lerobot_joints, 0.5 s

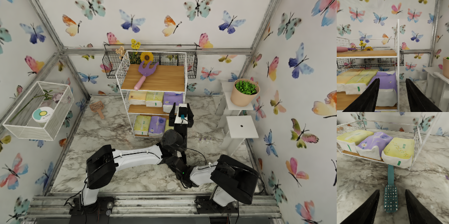R joints 56 88 19 30 38 25, 265 -100 50, 86 17 -48, 20 -98 2, 52. L joints -68 118 90 56 -61 25, 336 -126 368, 97 -7 24, -7 -100 -2, 51. Camera -115 -61 889, 62 -1 -78, -1 -100 1
{"right_j1.pos": 55.9, "right_j2.pos": 87.6, "right_j3.pos": 19.3, "right_j4.pos": 30.1, "right_j5.pos": 38.0, "right_j6.pos": 24.7, "right_grip.pos": 58, "left_j1.pos": -68.2, "left_j2.pos": 118.0, "left_j3.pos": 89.8, "left_j4.pos": 55.6, "left_j5.pos": -60.6, "left_j6.pos": 25.4, "left_grip.pos": 57}

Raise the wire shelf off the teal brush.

{"right_j1.pos": 55.9, "right_j2.pos": 87.6, "right_j3.pos": 19.4, "right_j4.pos": 30.1, "right_j5.pos": 37.9, "right_j6.pos": 24.6, "right_grip.pos": 58, "left_j1.pos": -68.5, "left_j2.pos": 123.6, "left_j3.pos": 95.4, "left_j4.pos": 62.5, "left_j5.pos": -60.0, "left_j6.pos": 31.5, "left_grip.pos": 58}
